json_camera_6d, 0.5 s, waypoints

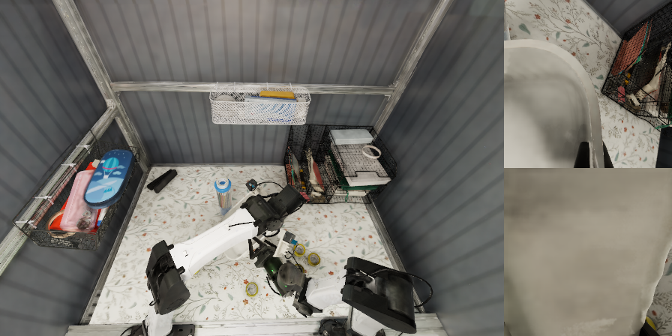R 15 249 734, -51 -61 60, 49 37 79, 64. L 69 129 738, 7 -4 100, 78 -62 -8, 4. Camera 871, 2 -67 -74
{"right": {"position": [0.015, 0.249, 0.734], "rotation": [0.703, -0.702, -0.114, 0.493, 0.366, 0.790], "gripper": 0.064}, "left": {"position": [0.069, 0.129, 0.738], "rotation": [-0.625, -0.780, 0.017, 0.777, -0.625, -0.079], "gripper": 0.004}}

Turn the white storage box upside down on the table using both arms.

{"right": {"position": [0.017, 0.241, 0.728], "rotation": [0.441, -0.761, -0.476, 0.752, 0.024, 0.659], "gripper": 0.022}, "left": {"position": [0.037, 0.116, 0.694], "rotation": [-0.791, -0.608, 0.071, 0.522, -0.730, -0.441], "gripper": 0.000}}
